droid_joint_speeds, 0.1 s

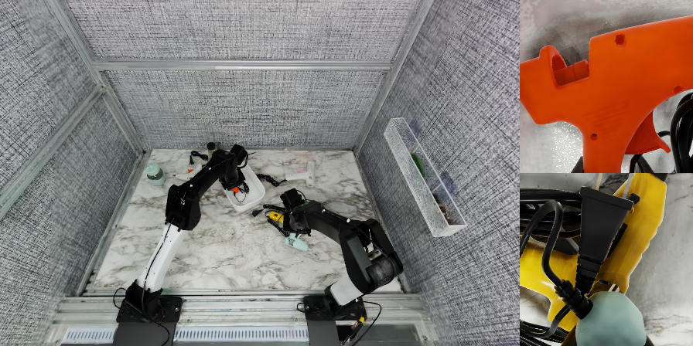R joints 25 89 48 -33 7 30, 282 -199 37, 28 -1 -96, -10 -99 -2, 29. L joints -27 154 146 -72 -3 -55, 491 56 30, 19 -3 -98, 45 -89 11, 30. Camera -126 -52 881, 63 -1 -77, -1 -100 0

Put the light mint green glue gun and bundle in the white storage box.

[0.00, 0.00, 0.00, 0.00, 0.00, 0.00, 1.00, 0.01, 0.01, 0.02, 0.00, 0.01, 0.01, 0.48]
